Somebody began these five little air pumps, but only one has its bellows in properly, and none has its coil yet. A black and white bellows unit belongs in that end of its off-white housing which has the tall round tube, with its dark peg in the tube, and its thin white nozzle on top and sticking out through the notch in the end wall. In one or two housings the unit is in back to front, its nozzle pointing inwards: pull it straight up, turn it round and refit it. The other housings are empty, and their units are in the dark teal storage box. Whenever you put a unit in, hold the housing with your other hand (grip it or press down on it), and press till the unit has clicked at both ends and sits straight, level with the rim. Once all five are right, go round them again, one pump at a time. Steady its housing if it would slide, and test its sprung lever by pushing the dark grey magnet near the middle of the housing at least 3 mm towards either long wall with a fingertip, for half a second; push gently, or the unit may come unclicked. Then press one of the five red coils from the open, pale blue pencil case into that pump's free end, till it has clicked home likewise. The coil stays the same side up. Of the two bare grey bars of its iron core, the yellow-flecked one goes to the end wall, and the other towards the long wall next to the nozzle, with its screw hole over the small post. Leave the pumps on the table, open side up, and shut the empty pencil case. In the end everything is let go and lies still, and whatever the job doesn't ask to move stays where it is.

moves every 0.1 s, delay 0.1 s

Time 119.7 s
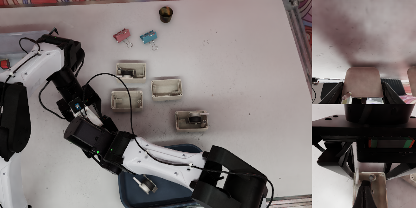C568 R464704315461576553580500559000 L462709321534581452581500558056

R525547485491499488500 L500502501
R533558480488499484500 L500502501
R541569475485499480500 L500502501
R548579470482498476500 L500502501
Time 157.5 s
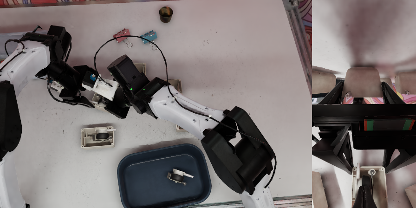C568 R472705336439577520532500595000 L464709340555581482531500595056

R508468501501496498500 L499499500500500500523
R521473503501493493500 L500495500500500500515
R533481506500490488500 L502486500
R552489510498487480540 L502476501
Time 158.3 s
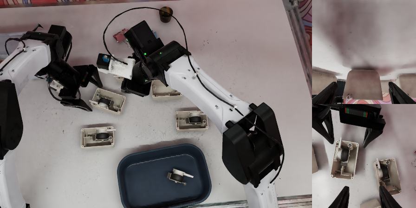C568 R491692346457589516516490598055 L463709340553582480531503595077

R580523492485482464513 L502447499502499498500
R563517487486485472500 L502439497503501498500
R547511484486489479500 L502433496504502497500
R529509482488493487500 L504434490511511496500
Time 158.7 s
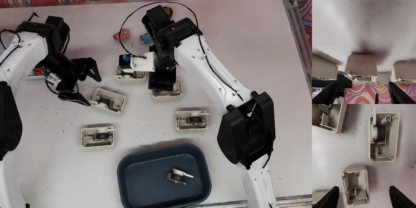C568 R511696351482598508501492600077 L464701342553582480531503595077

R517508485491495491500 L506437483517520494500
R509508486492497494500 L512449474527536492500
R506508488494498496500 L518460470537548490500
R505508490494499497500 L521471464543558489500
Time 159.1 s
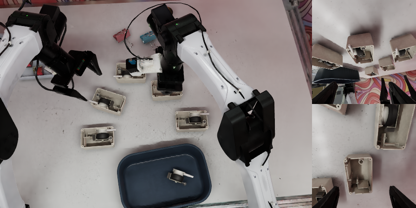C568 R516696350489599504497496600077 L465690340553583483543491590077

R504508491494499497500 L522477464547563488500
R504508491495499497500 L523479468550565486500
R503506494496499498500 L523480470551566485500
R501501497 L523480471552567485466
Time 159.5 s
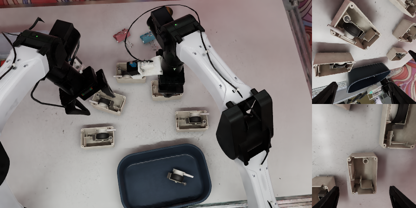C568 R517698348491600500496500600077 L472687326550585483581462544077

L524479472552567485466
L525479472552567484481
L525479472552567484500
R499499501 L525480472553567484500
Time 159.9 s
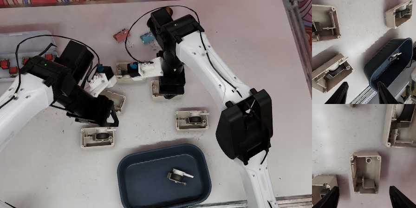C568 R518698347492600498495502600077 L480686312549586487577450460044

L526480472553566484500
L528480472552565483500
L529479474552563483500
L533482478545553484500
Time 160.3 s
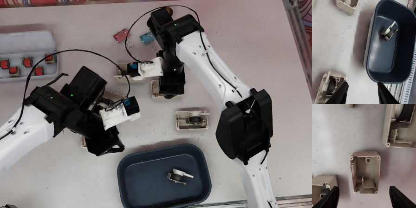C568 R518698347492600498495502600077 L486686301550586490535470411044

L536484482539544485500
L540488490528530487500
L542490495519519489500
L535490499512510491500
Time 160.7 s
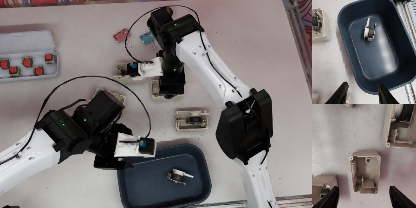C568 R518698347492600498495501600077 L496687291553584494485502401044

L528492500507506493500
L526489502506502493500
L528487503506500492500
L538489498505500491500
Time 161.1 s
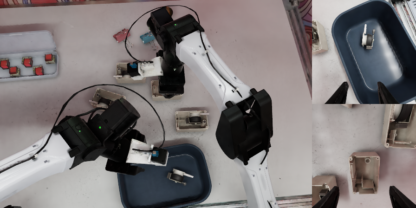C568 R517698347492600499495501600077 L502691290553585494478507403044

L545492495504499491500
L550495491504499491500
L552495490503499491500
L546489493503499490500
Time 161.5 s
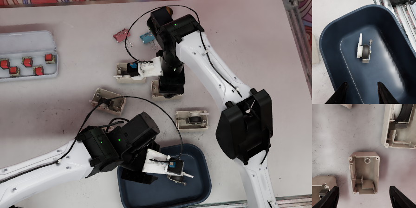C568 R517698348492600499495501600077 L510696286552585494477507403044

L539485496502500490500
L528479501503499490500
L522476504503500491500
L518475505503500491500
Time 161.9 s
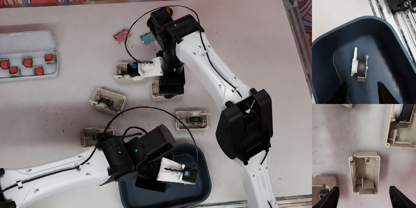C568 R517699347492600498495501600077 L518700282551586494477507403044

L516476505502500491500
L515478504502501491500
L514478503502501492500
L513479502502501492500
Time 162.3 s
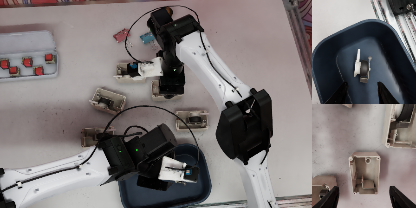C568 R517699347492600498495501600077 L520699283553585496478509403044

L510483501501501494500
L505489499500501496500
L502491498500501497500
L501493498
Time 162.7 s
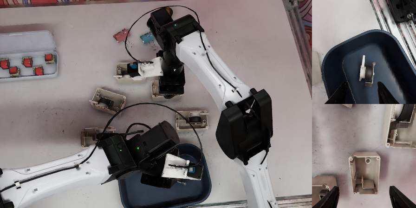C568 R517699347492600498495501600077 L522696284556583497478511403044

L500495498
hold
L499502499
L499503500
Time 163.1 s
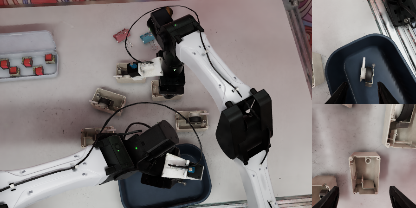C568 R517699347492600498495501600077 L523694284558581497478512403044

L499503500
L499503500
L499503500
L499503500
L499502500
L499502500
L499502500
L499502500
L499502500
L499502500
R498503502501500500500 L501505500
R496507504502499501500 L503507501500499499500
R495516505502498501500 L505515501501498499500
R495522505502497501500 L506524501500498499500
R495524504502497501500 L505532500
R496524504502498501500 L504536501500497501500
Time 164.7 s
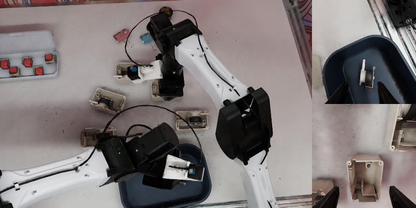C568 R517704347492600498494502600077 L524697283560580497478513403044

R497519503501498501500 L502532501
R497513502 L502527501501498501500
R497508503 L501520503
R498505502 L500516503501499501500
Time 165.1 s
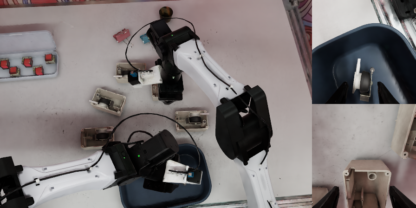C568 R517709347492600497492502600077 L524706283559581497479511403044

R498502503 L498512502
R498501502 L498510502
R498501501 L498509502
L497509502
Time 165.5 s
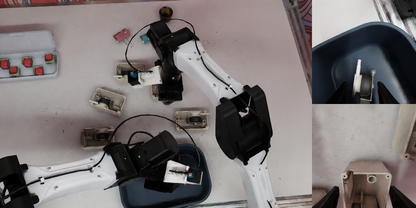C568 R517710347492600498492501600077 L525707283560580497479512403044

L497509502500499503500
L497509501500499503500
L497508501
L498505501
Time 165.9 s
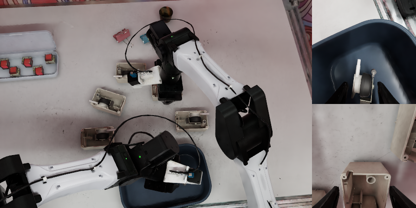C568 R517710347491600498492501600077 L525708283559581497479511403044

L498502501
L498502500
hold
hold
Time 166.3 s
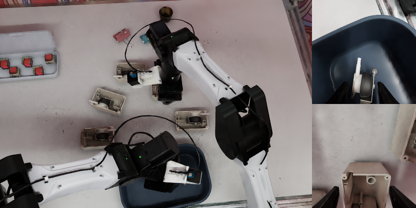C568 R517710347491600498492501600077 L524709283558582498480511403044

hold
hold
R501501500500500499471 L500500500500500500470
R501501500500500499471 L500500500500500500470
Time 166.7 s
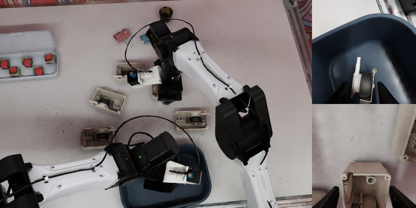C568 R517710347491600498492501600071 L524709283558582498480511403037

R501501500500500499484 L500500500500500500484
R501501500500500499493 L500500500500500500493
R501501500499500499493 L500500500500500500493
R501501500500500499493 L500500499500500500493
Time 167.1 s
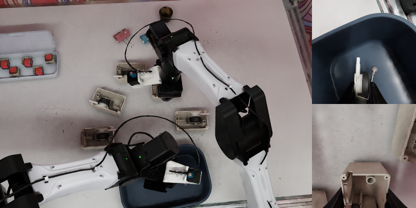C568 R516710347491600498491501600056 L524709283558582498480512403022

R501498500
R501494500
R501489500
R501484500
R501476500500501499490
R502470499500502499490
R504465495499511499490
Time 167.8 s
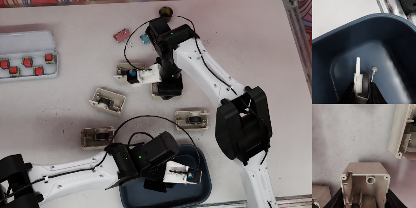C568 R516706347491600498491501600056 L524709283558582498480511403022

R505462492498520498490
R505467489497539496490
R502469490498554496490
R501478490498568495490
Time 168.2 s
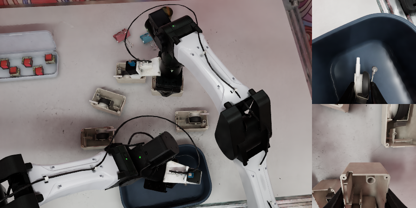C568 R516698346493600497512503599055 L524709283558582498480512403022

R500482491499577495490
R499482495501583495490
R498482496503585495490
R498482497505586495490
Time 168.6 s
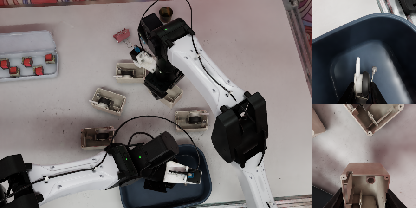C568 R515698341498600495572505569055 L524709283558582498480512403022

R498482498506587495490
R498482498507587495490
R499482499508587495490
R499483500509586495490
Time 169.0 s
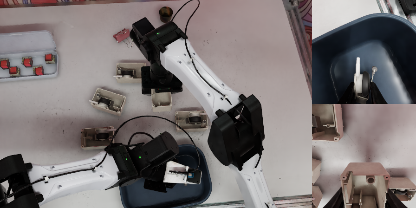C568 R512697339502600496600498497055 L524709283558582498480512403022

R499485500510586496490
R499492502510577497490
R498498504510568497490
R498510508509550498490
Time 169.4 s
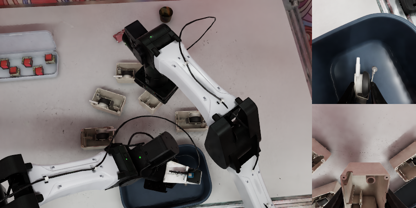C568 R510696337505600498571496429055 L524709283558582498480512403022

R498521511508535498490
R501529511506520498490
R501531512506512498490
R503527510505507497490
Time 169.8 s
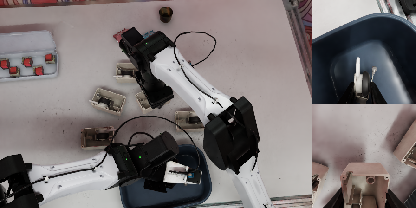C568 R508702337505600499545497411055 L524709283558582498480512403022

R503522509504504497490
R504515508503503497490
R505512506502502496490
R506509504502502496490
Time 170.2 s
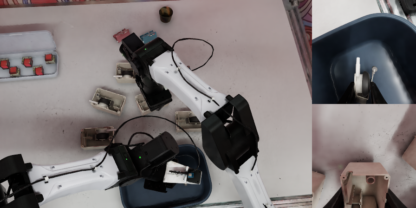C568 R508707338505600501542498409055 L524709283558582498480512403022

R507508503502502496490
R507506503502502496490
R507504504502502496490
R506502505503502496490
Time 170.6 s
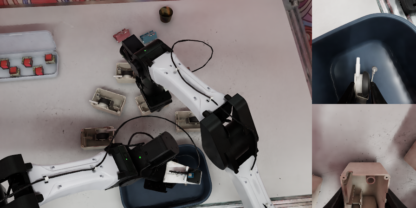C568 R508709338505600500542498409055 L524709283558582498480512403022

R506502505502502496490
R505502504502502497490
R504502503501502498490
R502502502
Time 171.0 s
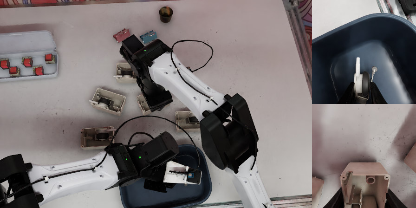C568 R509709339507600502541499409055 L524709283558582498480512403022

R501502501
hold
hold
hold
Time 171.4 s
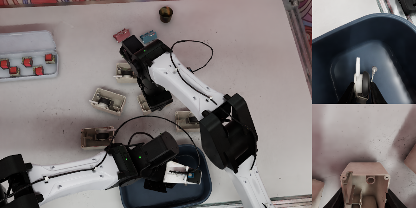C568 R509710339508600502540499408055 L524709283558582498480512403022

R499500500500499501523 L500497500
R497499499499499502523 L501494500
R496497500497499508516 L502484500
R495496499495498514500 L502473500
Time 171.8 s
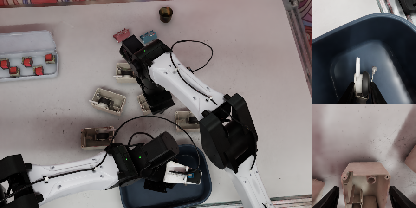C568 R509710339508600502540499408077 L524709283558582498480512403022

R495493499491497525500 L504460501
R499490499488497533500 L508448504501499497490
R502484502487497540500 L511444506501499495490
R501478504489497544500 L510447505501499494490
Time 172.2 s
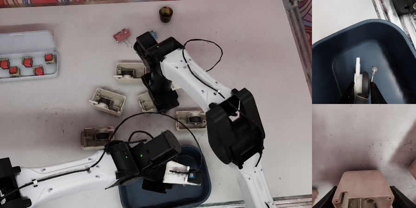C568 R511713339495600492539495408077 L522705282554584496479509403022

R499480502491497541500 L505458511501497496490
R497484499492496536500 L501464518501495496490
R495485499495496528500 L496467536501489496490
R494489498497496521500 L492467553501483495490
